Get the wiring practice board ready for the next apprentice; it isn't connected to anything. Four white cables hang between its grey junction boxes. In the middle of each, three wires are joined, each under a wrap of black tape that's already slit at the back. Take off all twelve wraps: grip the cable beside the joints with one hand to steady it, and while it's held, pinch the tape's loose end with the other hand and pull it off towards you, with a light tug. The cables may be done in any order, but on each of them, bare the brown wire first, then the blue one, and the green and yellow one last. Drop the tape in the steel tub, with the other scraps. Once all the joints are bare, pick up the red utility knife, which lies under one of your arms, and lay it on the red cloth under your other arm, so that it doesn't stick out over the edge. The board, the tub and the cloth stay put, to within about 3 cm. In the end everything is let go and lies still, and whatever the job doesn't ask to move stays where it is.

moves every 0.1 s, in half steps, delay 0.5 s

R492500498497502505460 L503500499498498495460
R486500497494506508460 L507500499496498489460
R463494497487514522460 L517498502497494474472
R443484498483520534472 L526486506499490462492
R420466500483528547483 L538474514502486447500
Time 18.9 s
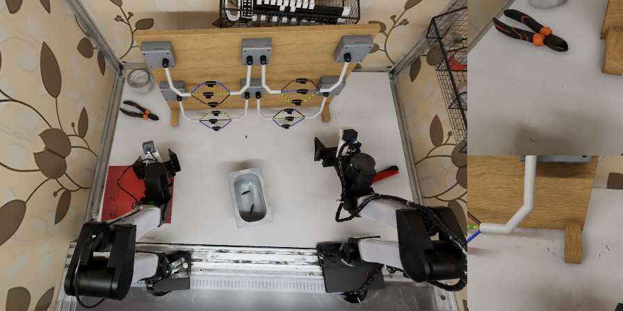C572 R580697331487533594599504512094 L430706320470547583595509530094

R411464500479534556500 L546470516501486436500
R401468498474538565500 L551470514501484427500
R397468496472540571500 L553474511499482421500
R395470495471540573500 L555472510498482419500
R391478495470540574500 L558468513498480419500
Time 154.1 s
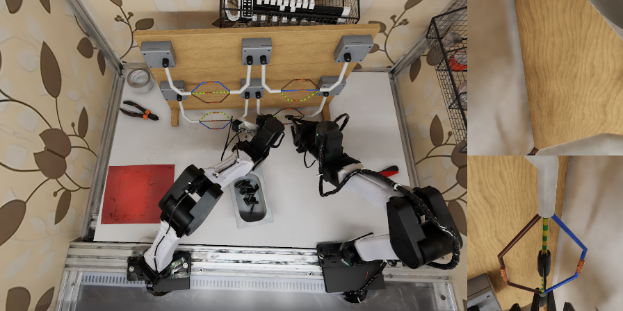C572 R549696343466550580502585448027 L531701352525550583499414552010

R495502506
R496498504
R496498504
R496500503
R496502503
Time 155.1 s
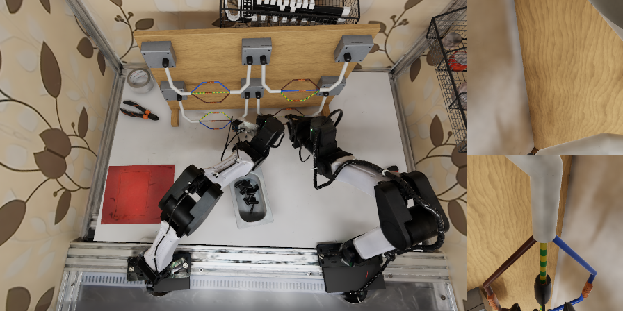C572 R547698348465549580502586449027 L531701352525550583499414552010

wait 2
R500500500498500499473
R500500500498500499473
R500502500498500499491
hold
R496498494499488506500
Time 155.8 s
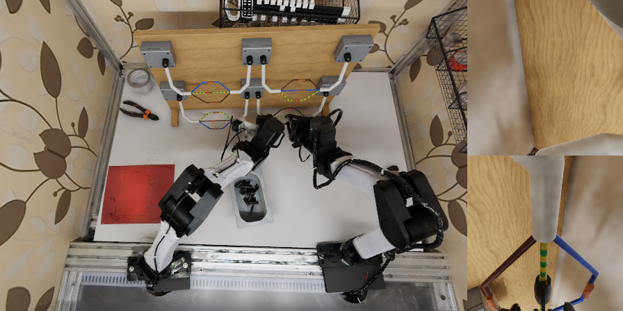C572 R547698349465548580502586449027 L531701352525550583499414552010

R492496489498476513500
R494494486498468517500
R493490483501462521500
R497480447500468513500
R504470411496476507500
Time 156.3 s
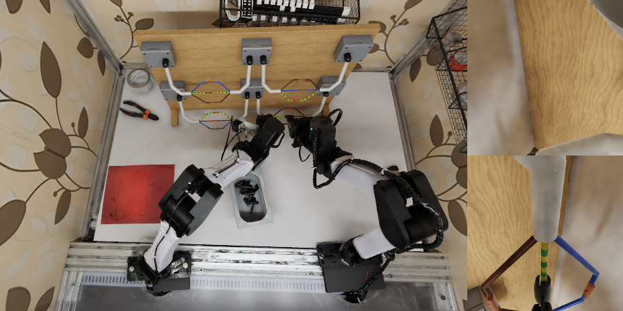C572 R547698349464548580502586449001 L531701352525550583499414552010

R501468362495484497500
R496474333493488488500
R482500330495488475500
R472530332492488467500
R464546344492492458500
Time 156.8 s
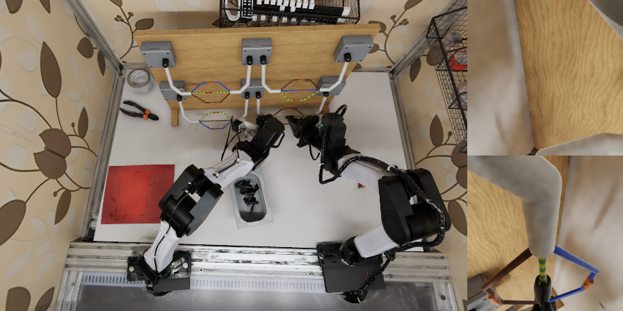C572 R548697345448545573500585447001 L531701352525550583499414552010

R463546354492498454500
R441524377495500455500
R430506398496504458500
R423494426498506463500
R420480445500506469500
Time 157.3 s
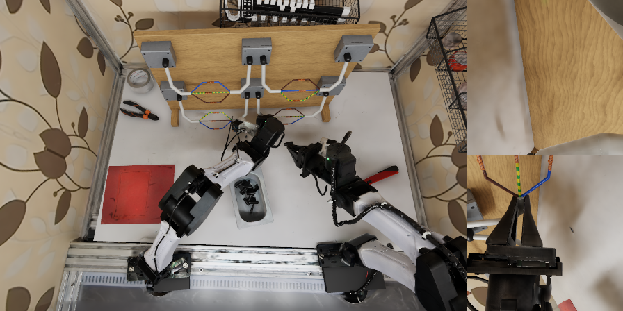C572 R540690313443549566513584448001 L531701352525550583499414552010

R445494462499506475500
R466504470499504479500
R497512483501506485500
R512512495502508487500
R518510500502508492500
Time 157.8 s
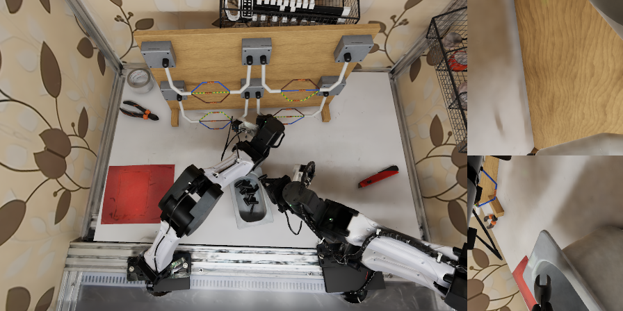C572 R516687289445561557537579452001 L531701352525550583499414552010

R517506502502506492500
R515506501501504494500
R513504500501504494500
R511502501503504495500
R507500499
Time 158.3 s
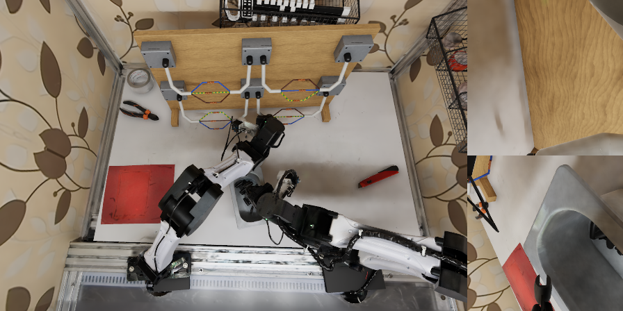C572 R510687286449565557542576451001 L531701352525550583499414552010

hold
hold
hold
hold
hold
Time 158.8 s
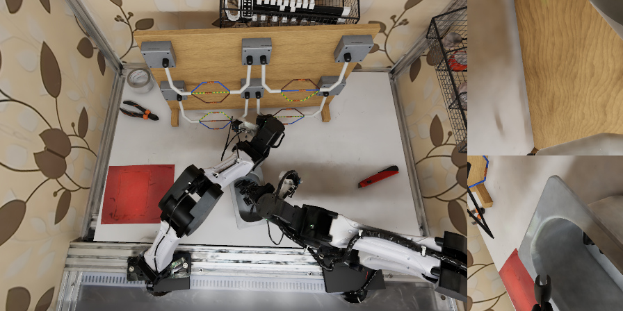C572 R511688286452566558543575450001 L531701352525550583499414552010

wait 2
R500496500499498502527 L500500500500500500537
R500496500499500502527 L500500500500500500537
R504488500500500500540 L499496488497498496526
R509482500499500497529 L498492477495500491500
R540480500499504488518 L488482452495500493500
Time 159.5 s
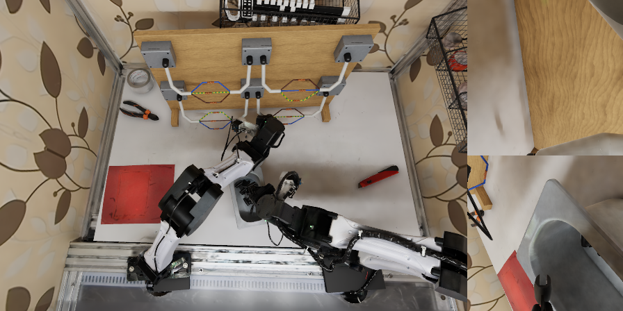C572 R512688286453566558544575450001 L531701352525550583499414552010

R570486499499510479500 L477476430492500494500
R617508498500518469500 L471466405485508499525
R652532500503524459500 L470460389477516502525
R680552502501528453500 L458458374458534508512
R694568500498530445500 L448462362442552514500
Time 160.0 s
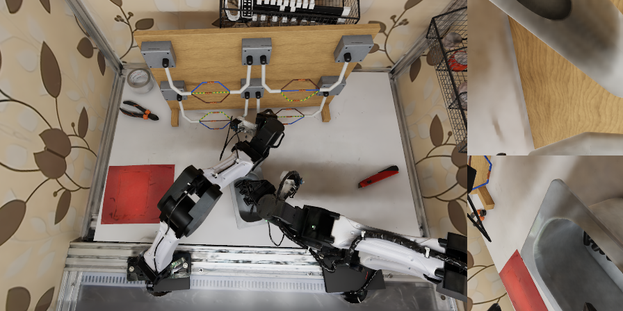C572 R512685285452566559543575451055 L528699351522549584503414550046

R694570500493530443500 L445468359428566514500
R688566499489528441500 L439480358421572515500
R686564503482526437500 L450494381425566512500
R682562503477524435500 L466496398434558507500
R679560508471522432500 L483508422449542504500
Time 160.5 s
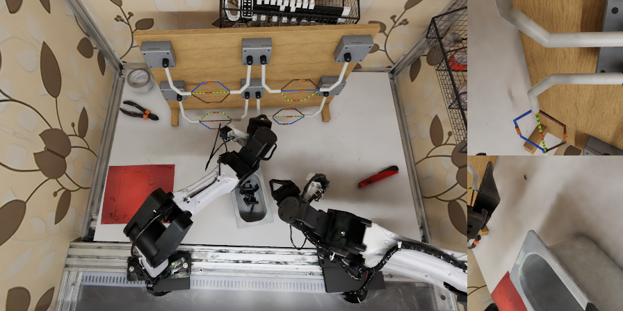C572 R537684285470570565547570446055 L521682332531556577512418555070

R671558511467520432500 L491512442462528501500
R670556517460522431500 L500518460471516499500
R666550525458522432500 L505516476479508496500
R658552529459520435500 L508514484482502496500
R648546535464518442500 L506516487483500494500
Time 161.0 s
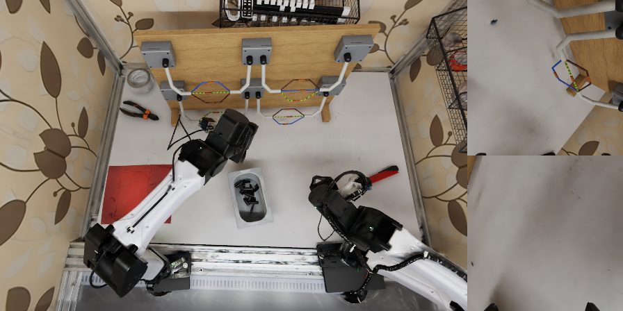C572 R571691289509578563549552429055 L509670319546576546539437567070

R617542534475510456500 L508514488483498494500
R597544530483506467500 L508514488483498494500
R562540515487500480500 L508514488483498494500
R540538500486496488500 L507514490484498492500
R521526493488496492500 L506516492486498493500
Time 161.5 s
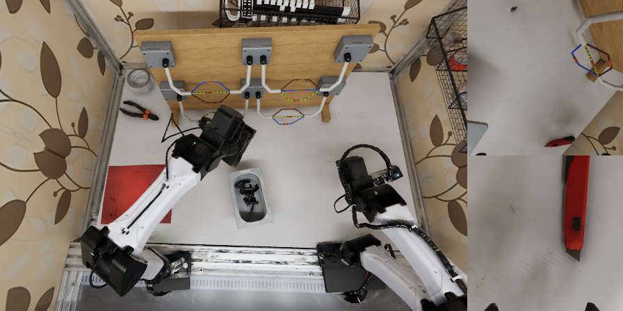C572 R604700294550579535541514410055 L508670316546579539545441566070

R512522488489496495500 L505516494488498496500
R509520487489498495500 L504516496491498500500
R508520484488500496500 L504512497493498501500
R509520482488500496500 L503504499
R509520482490500497500
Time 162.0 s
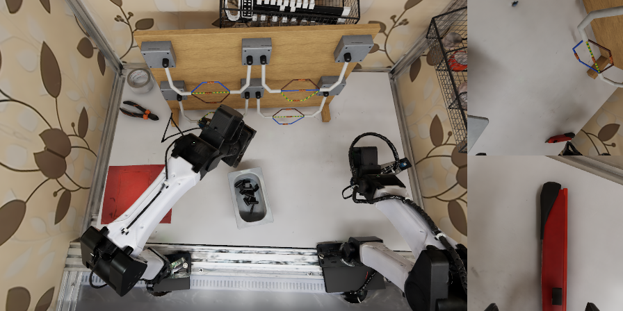C572 R616705298560575528539503408055 L509670315549579537544442568070

R508516484491500496500
R505510489495500497500
R502504496
hold
hold
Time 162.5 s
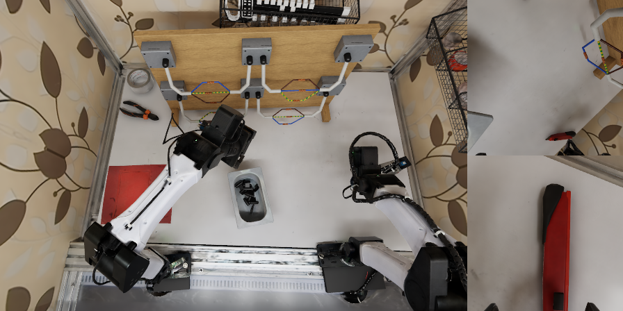C572 R616706298560575527540501408055 L509672314548581533543445572070

hold
R498506499
R496512498502504501500
R496512500
R495514502
